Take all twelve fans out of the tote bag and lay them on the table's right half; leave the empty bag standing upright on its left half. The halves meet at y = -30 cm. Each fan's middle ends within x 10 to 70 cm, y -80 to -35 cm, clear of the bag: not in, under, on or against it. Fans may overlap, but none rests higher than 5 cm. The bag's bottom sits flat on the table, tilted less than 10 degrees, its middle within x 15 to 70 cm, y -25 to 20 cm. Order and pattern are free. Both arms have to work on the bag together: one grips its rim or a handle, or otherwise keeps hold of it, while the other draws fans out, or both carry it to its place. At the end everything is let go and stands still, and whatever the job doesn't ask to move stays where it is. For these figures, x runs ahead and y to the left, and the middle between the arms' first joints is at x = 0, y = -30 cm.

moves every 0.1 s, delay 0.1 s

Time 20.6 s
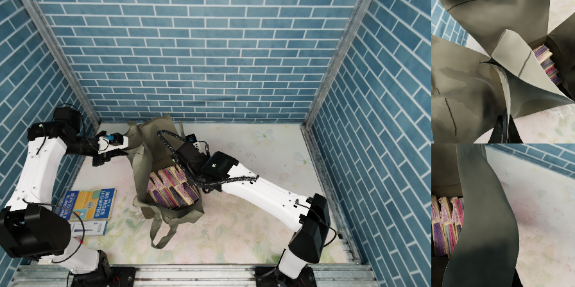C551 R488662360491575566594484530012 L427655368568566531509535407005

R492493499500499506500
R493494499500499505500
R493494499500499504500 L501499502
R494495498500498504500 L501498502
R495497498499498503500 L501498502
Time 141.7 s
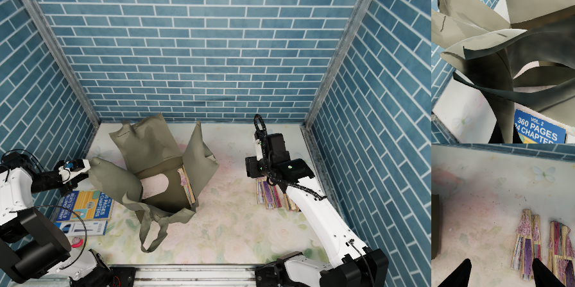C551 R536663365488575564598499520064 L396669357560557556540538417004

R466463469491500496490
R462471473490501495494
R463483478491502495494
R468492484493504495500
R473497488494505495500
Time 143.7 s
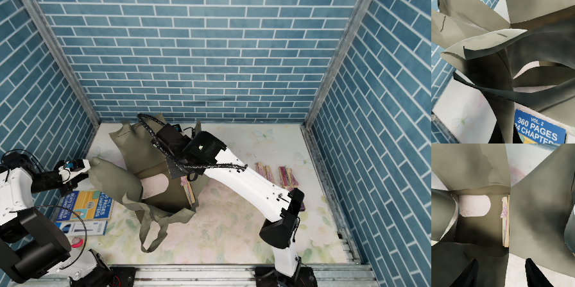C551 R474651354481584551593498537051 L396669357560557556540538417004

R483527507501503499500
R482530510502504499500
R483535512503505500500
R482542514503506499500
R485535513503506499500
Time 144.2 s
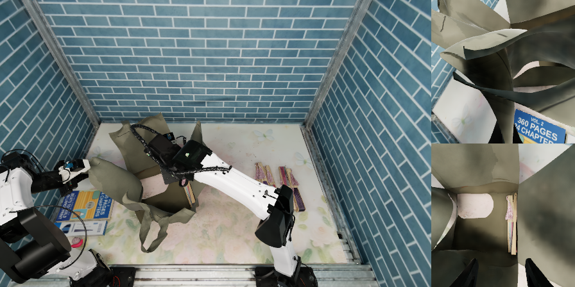C551 R469663356483585550593498536051 L396669357560557556540538417004

R486534515505507501500
R488535517506508501500
R489541519506509501500
R490530517506508501500
R491531518506509501500
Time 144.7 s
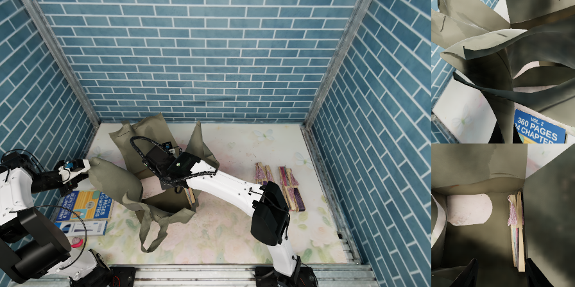C551 R464678360485584553595497531051 L396669357560557556540538417004

R493529518506509501500
R495530518506509500500
R497530516505508500500
R498526513505507499500
R500518511504507499500
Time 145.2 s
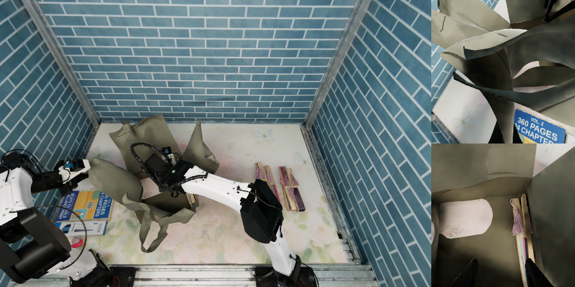C551 R461688364486581557596498526051 L396669357560557556540538417004

R500515510504506499500
R501515510504506499500
R502516509503506498500
R503518508503506497500
R504519508502506497500
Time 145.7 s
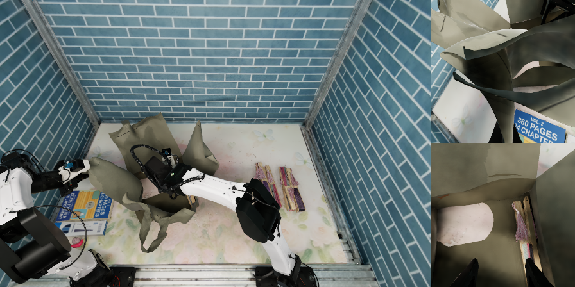C551 R459691366486579559597499524051 L396669357560557556540538417004

R504518508502506497500
R505516507502505497500
R506514506502505497500
R506511505502505497500
R506510505502505497500
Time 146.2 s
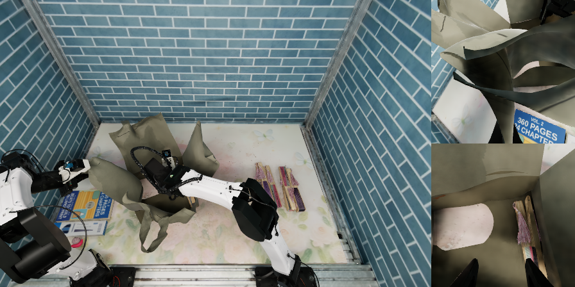C551 R459694367486579560597500523051 L396669357560557556540538417004

R506510505502505497500
R507510505501504497500
R506509504501503497500
R505506502500502497500
R503502501
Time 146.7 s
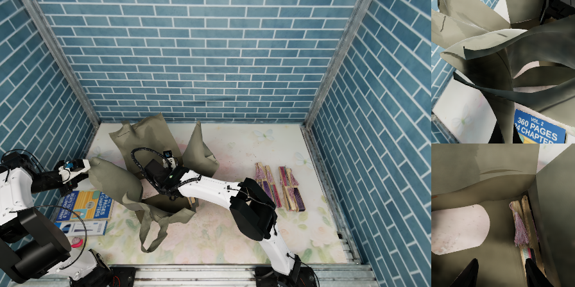C551 R460696368490579561598497520051 L396669357560557556540538417004

hold
hold
hold
hold
hold
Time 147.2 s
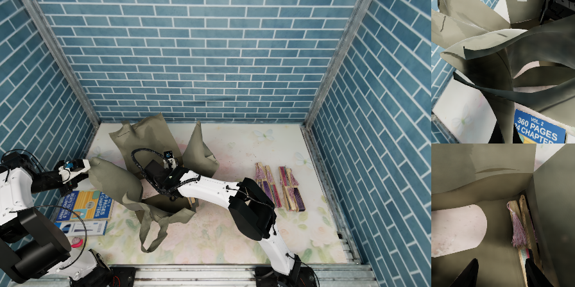C551 R461697368491578561598496519051 L396669357560557556540538417004

R499498500
R498498500
R498497501
R498498501
hold
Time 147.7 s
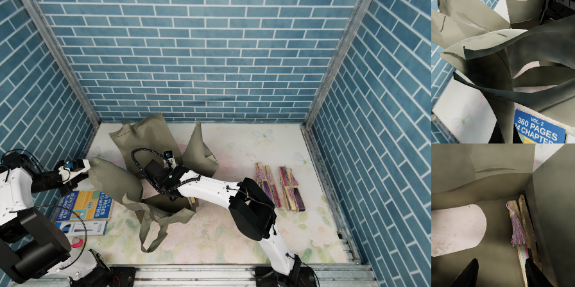C551 R461696368492579561598496519051 L396669357560557556540538417004

hold
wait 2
R501504502501501498500
R502507505503503495500
R503511509505505491493
R505513512507507488493
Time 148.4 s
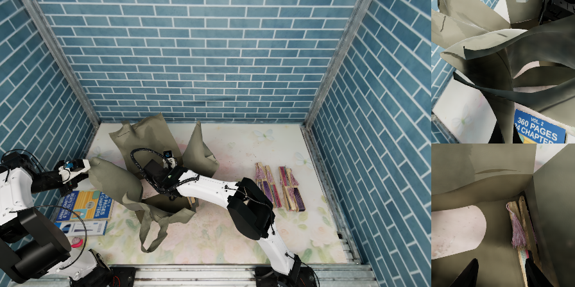C551 R460697369493578562598495518051 L396669357560557556540538417004

R508514514508509486492
R511514514508510485500
R511512512507508486495
R512510509506506489500
R512508507505505491500
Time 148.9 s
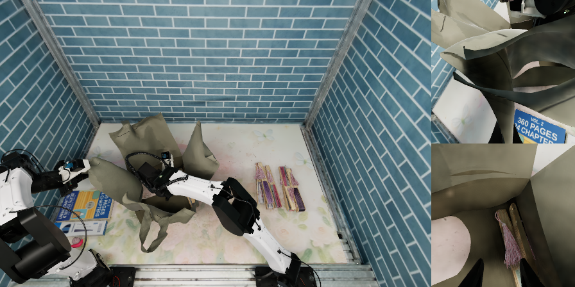C551 R461705376511573567597478508039 L396669357560557556540538417004

R509505505504504493500
R506504505504503495500
R506504504504503495500
R507505505503503495500
R507505506503503495500
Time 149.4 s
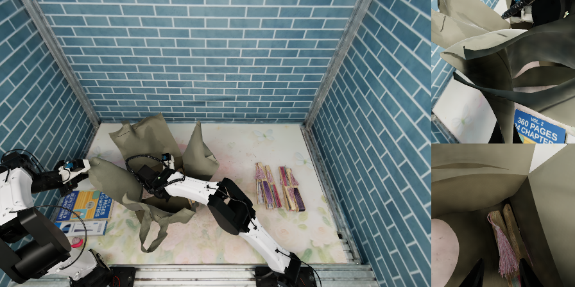C551 R463708377518570569596471505038 L396669357560557556540538417004

R506505505503503496500
R506502503502502497500
R505500502502502498500
R504499501
R504499501
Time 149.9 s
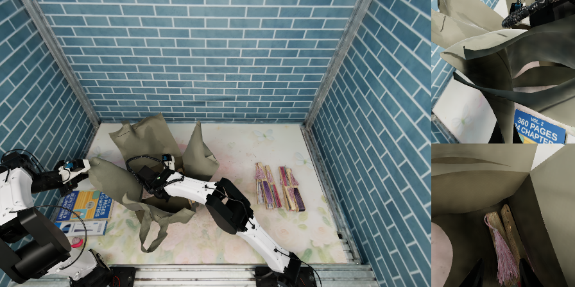C551 R464709378521569569595468503038 L396669357560557556540538417004

R504499501
R504499501
R503499500
R503500500
hold
hold
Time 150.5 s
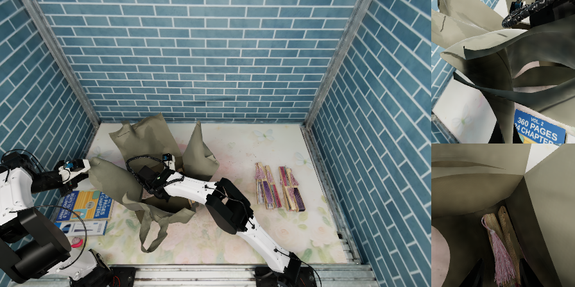C551 R465709379522568570595468501038 L396669357560557556540538417004

hold
hold
R504505498
R508509497
R508512496
R505509497
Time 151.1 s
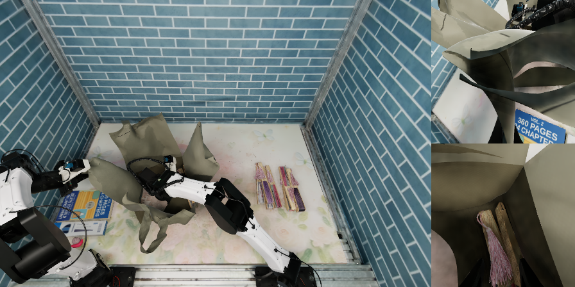C551 R467711378524566571594465500038 L396669357560557556540538417005

R501508496498499503500
R499507495496498503500
R494507493495498503500
R489507491495498502500
R484504491495498503500
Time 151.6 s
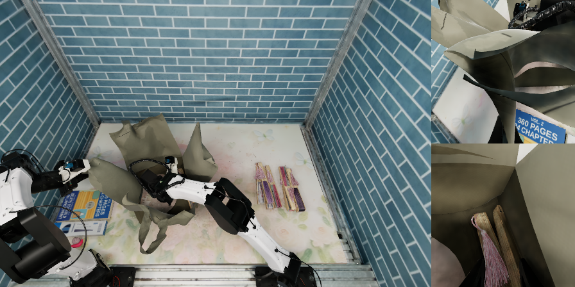C551 R468711379525564573594465498038 L396669357560557556540538417005

R480501491495498503500
R483501491496498503500
R484496492496497505500
R485492494497497509500
R484488497498498511500
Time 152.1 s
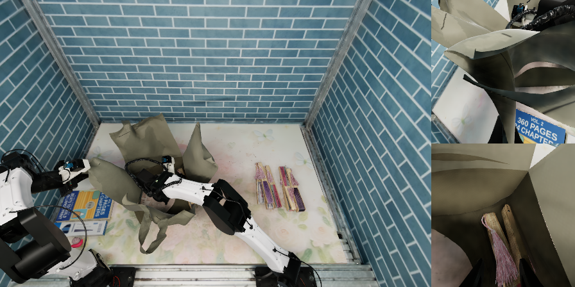C551 R464711378524565572594467499038 L396669357560557556540538417005

R483484499499498514500
R484483500500498513500
R486482500500498511500
R488482498500498509500
R490482497500498508500
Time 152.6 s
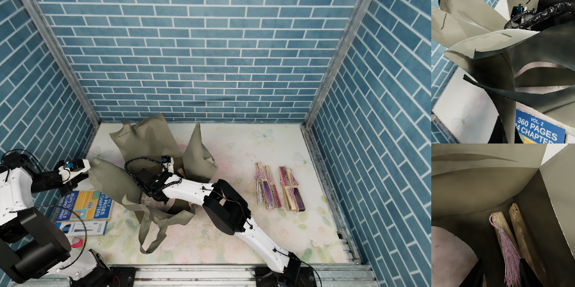C551 R462712378520567571596472500038 L396669357560557556540538417005

R490482498500498508500
R491482498500498508500
R492483499501498507500
R495488499501499505500
R497496499
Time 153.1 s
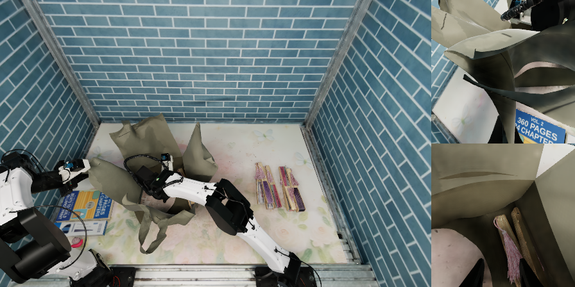C551 R460707378515568572598478500038 L396669357560557556540538417005

R499504499
R501506498
R501505499
R501505499
R500504500
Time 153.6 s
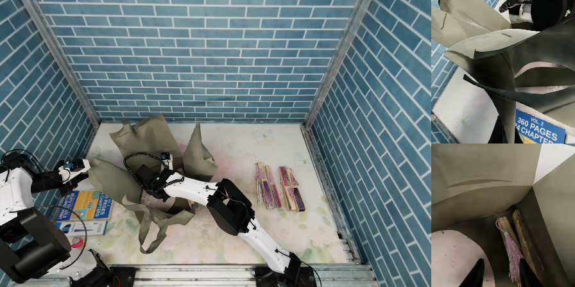C551 R460706378514568572598480501038 L396669357560557556540538417005

R500503499
R500503500
R500503500
R500503500
R500503500
R503504500499500496500
R506504500498500494500
R510505500498500491500
R512505501498501489500
R514506502498501487495
R516505503498501486495
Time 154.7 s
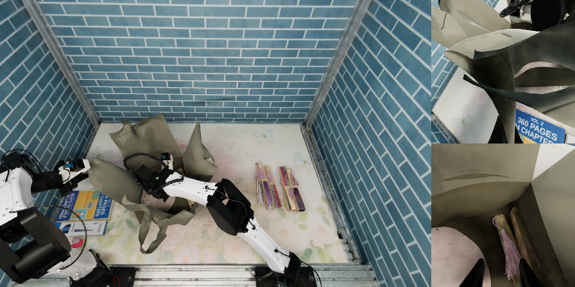C551 R461707378517569570597476501037 L396669357560557556540538417005

R519505502498501486495
R520504502498501485500
R519505502499501486500
R518507503499501487500
R517506503500500490500
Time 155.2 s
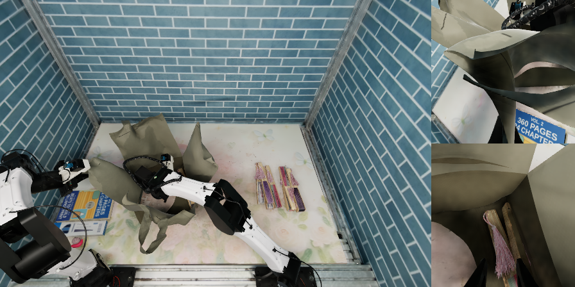C551 R464708377524569568594466502032 L396669357560557556540538417005

R514507503500500492500
R514509503500500493500
R512507504501501495500
R510506505502501496500
R508505506502501497500
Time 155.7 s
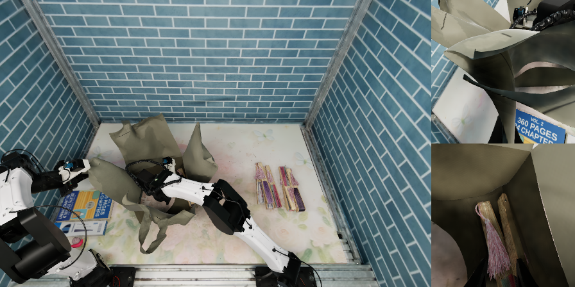C551 R467712376528569567592460503032 L396669357560557556540538417005

R507504506502501497500
R507502506502501497500
R508501505502501497500
R508501505502501496500
R508501505501501496500
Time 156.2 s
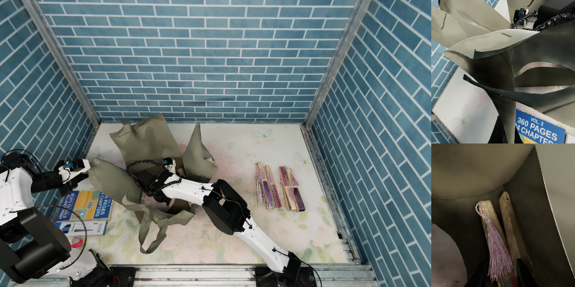C551 R467713376528569567592461503032 L396669357560557556540538417005

R507499506502501497500
R507499505502501497500
R507499505501501497500
R505500503
R505501502
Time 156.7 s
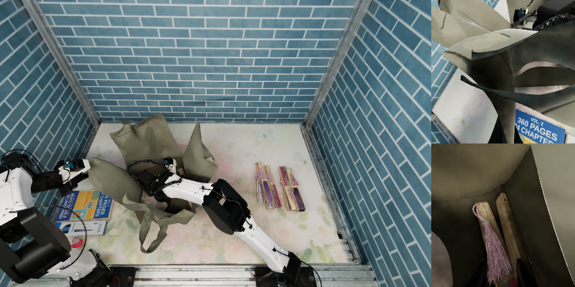C551 R467713377529568568591460502031 L396669357560557556540538417005

R504501502
R503501502
R502501501
hold
hold
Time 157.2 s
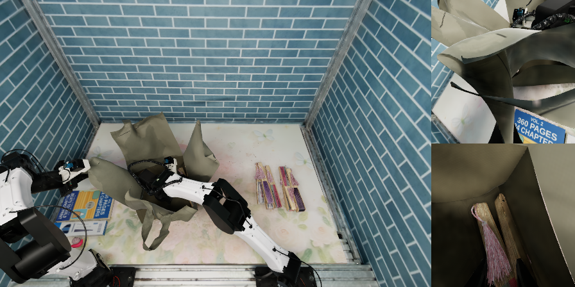C551 R468713378529567568591459501031 L396669357560557555540538417004

hold
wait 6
R497500498500501503500
R495500498499502506500
R492501497498503509500
R488501495498504513500
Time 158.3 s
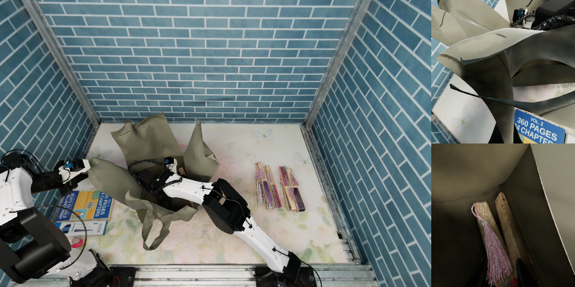C551 R468713378530567568591459501031 L396669357560557555540538417004

R486502495497505516506
R484503494497505518506
R484502494497505520508
R485501495498504521505
R486500495498504522507
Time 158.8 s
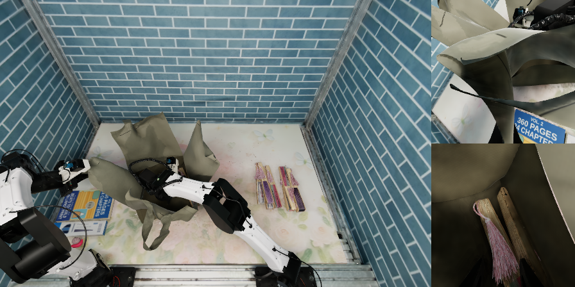C551 R467716377527571565595468496040 L396669357560557555540538417004

R485494496498503522500
R485495497498502519500
R488498497498501515500
R488499497499500513500
R489501496498500511500
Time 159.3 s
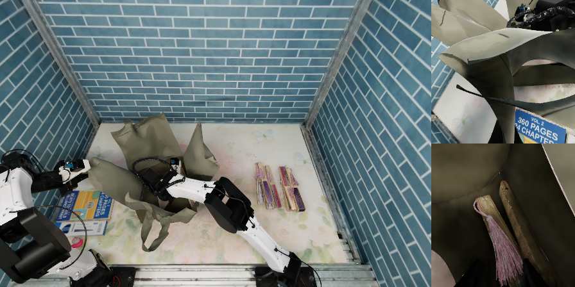C551 R467717377520574564598480492045 L396669357560558555540539417005

R489504496498500511500
R489505496498500510500
R489505496498500510500
R489505496497500509500
R489505495497499509500
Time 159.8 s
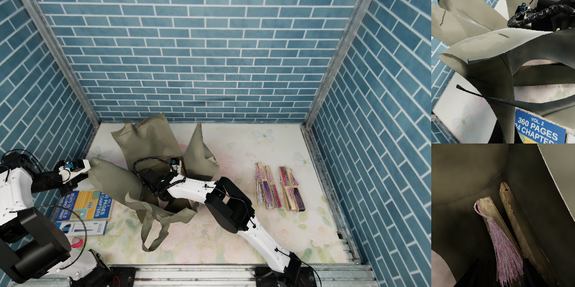C551 R466717377519573565598481492045 L396669357560558555540539417005

R490505495497499509500
R490505495497499509500
R490505495497499508500
R491505495496499507500
R491505495496499506500
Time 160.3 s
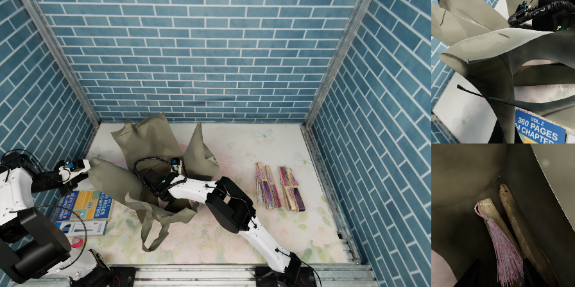C551 R466717377517573566598485491045 L396669357560558555540539417005

R493505494496499504500
R494506494496499502500
R497506495497499501500
R497505495497499500500
R497505495497499500500
